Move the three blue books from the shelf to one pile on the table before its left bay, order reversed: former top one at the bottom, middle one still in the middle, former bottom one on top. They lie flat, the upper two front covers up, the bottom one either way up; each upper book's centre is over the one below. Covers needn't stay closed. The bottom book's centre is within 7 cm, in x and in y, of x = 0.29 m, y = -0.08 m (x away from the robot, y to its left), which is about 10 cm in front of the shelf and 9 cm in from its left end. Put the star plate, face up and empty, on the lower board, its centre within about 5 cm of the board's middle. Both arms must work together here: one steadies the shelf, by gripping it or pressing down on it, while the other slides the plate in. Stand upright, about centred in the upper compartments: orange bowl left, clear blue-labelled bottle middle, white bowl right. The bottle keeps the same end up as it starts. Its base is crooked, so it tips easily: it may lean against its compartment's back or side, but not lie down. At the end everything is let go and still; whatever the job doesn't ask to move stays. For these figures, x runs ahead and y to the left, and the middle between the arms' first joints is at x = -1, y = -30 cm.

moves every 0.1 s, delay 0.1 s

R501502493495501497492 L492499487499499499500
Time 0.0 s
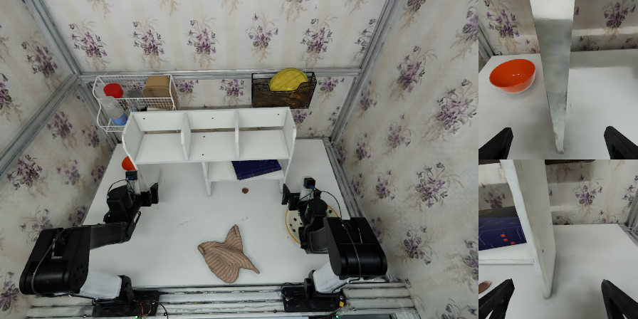C549 R556689382490514599599508509090 L407692386501532595600502498089

R502504486491501495492 L484498474
R503505480488502493495 L479496465498498498500
R505513477484502492491 L473494476497497496481
R506525476479503491491 L469497489493497495481
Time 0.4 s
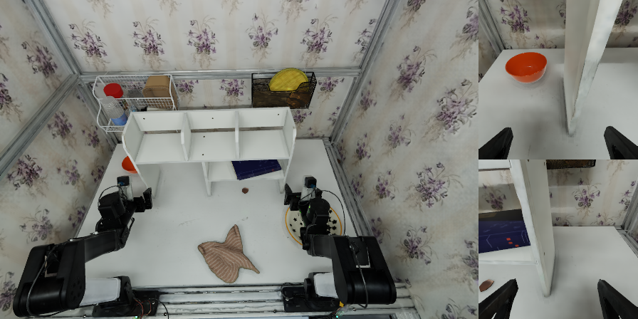C549 R556684379491515598600505508080 L400691379497533594600501503085

R505531474476503491495 L464503497490496493490
R505530474476503490491 L463500505489496492485
R504525475477502490492 L464498510490496491485
R504519476479502490500 L465501512489496490491
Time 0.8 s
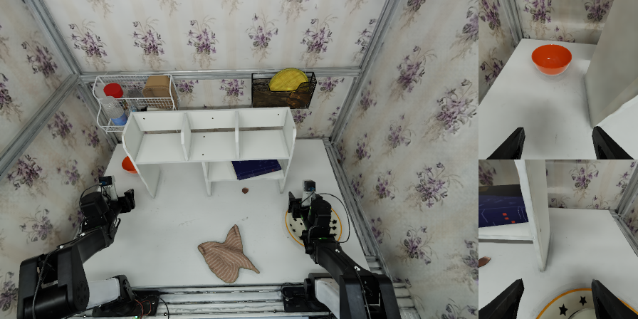C549 R558689372495532595600498506067 L386691378490541591599495513061

R505516476480502490491 L471505519488497490491
R505516475480502490491 L477506528488498490491
R505515475480503490495 L481506533489498490495
R505514474481503489492 L486506536490498490500
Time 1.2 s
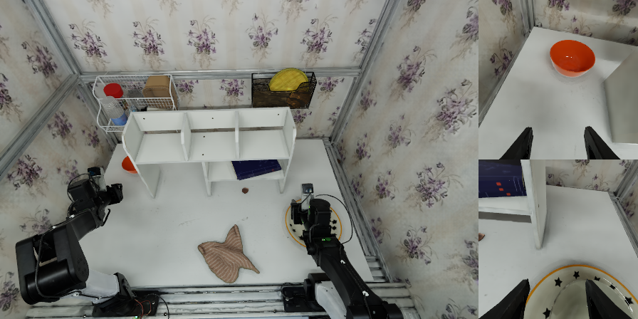C549 R559691366499545589600492505057 L376692383489551585598490519049

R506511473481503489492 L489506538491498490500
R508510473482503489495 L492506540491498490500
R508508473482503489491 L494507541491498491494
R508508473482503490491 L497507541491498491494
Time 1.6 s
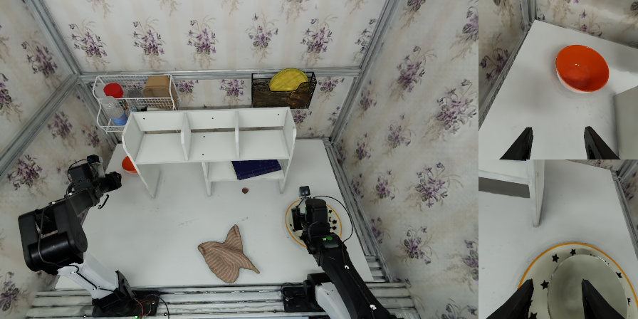C549 R559695359506561579598483506047 L370694398492560579596483522048

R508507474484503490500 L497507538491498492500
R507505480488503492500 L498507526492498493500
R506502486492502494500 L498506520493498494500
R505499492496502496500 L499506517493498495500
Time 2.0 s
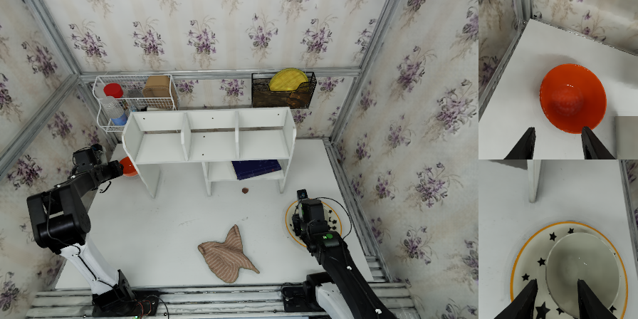C549 R560698353512571570597476508040 L368696410496566575595478525044

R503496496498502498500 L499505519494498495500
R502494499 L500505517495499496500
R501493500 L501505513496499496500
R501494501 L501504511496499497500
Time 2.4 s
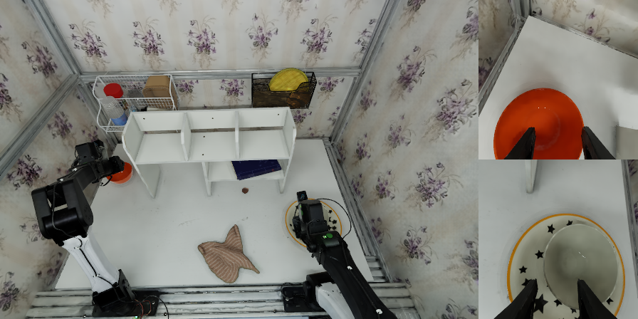C549 R561698351514573567596474508040 L367697416497569572593476527044

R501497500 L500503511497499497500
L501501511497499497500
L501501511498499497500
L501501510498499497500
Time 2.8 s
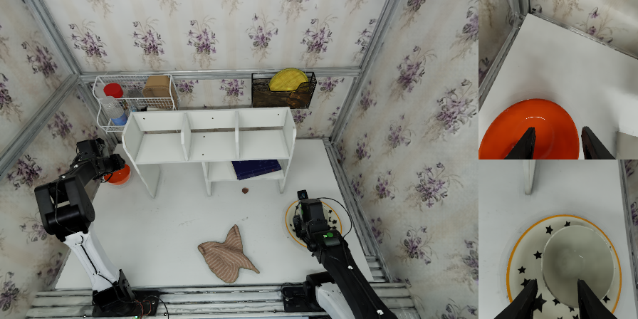C549 R562697351515573567596474507040 L367698419498571570593475528044

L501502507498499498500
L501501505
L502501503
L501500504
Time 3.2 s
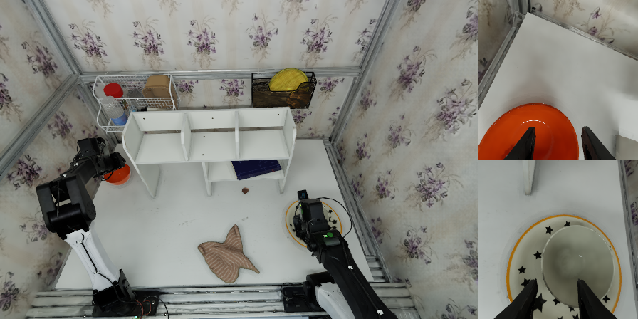C549 R562697351515573567596474507040 L367699420498572569592475529044

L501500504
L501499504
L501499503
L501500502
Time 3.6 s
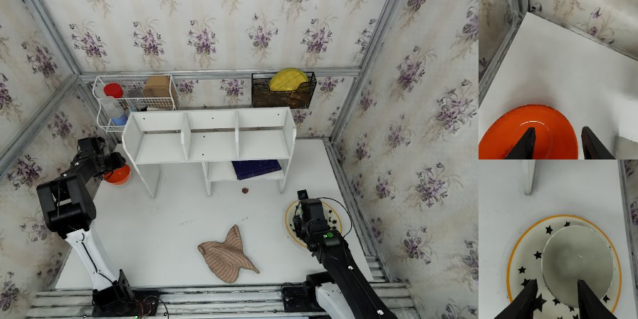C549 R562697351515573567596474507040 L367699420499573569592474529044

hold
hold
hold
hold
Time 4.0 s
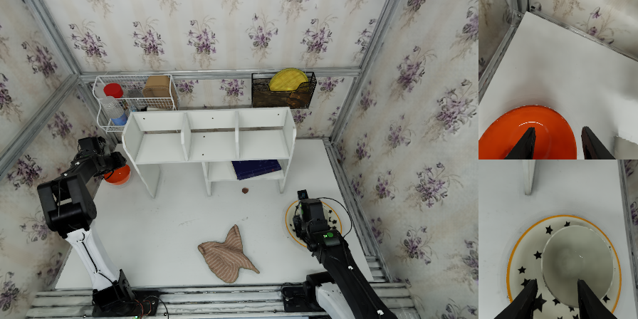C549 R562697351515573567596474507040 L367699421499573568592474529044

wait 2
L503499498499504506500
L507500496498507513500
L511500493497510518500
L513501490497512521500
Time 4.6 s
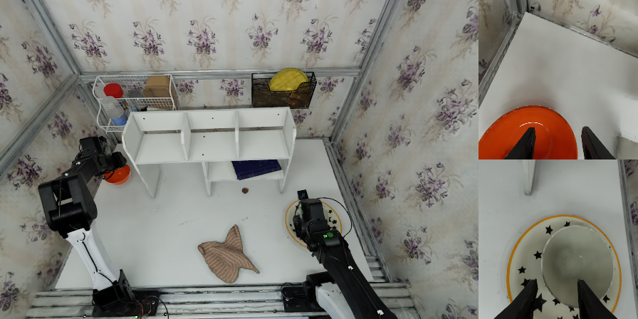C549 R562697351515573567596474507040 L368700421497574567594479527044

L511497488498513523500
L507488490500513525500
R496508511501498500500 L505480493502513526500
R493516523500497500500 L505478494503513527500
